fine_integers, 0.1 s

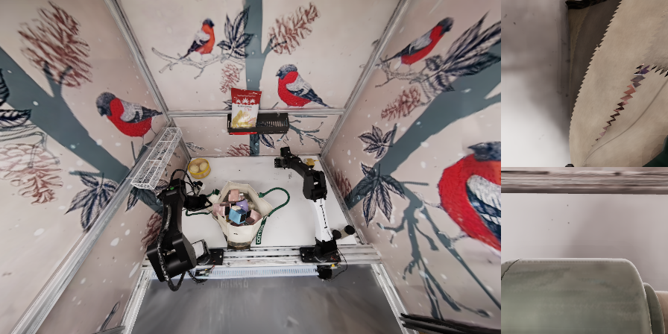R 616 -193 50, 61 1 -79, 1 -100 0, 80. L 220 280 174, 25 -53 -81, -5 -84 54, 10. Camera -120 59 884, 65 -1 -76, -2 -100 0
61621,-19299,5045,-29653,-201,-10147,8034,21999,28046,17373,25479,331,3473,1046

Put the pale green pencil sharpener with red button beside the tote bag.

61499,-19598,3826,-29829,-85,-9903,4119,21970,28066,17377,25481,330,3464,496
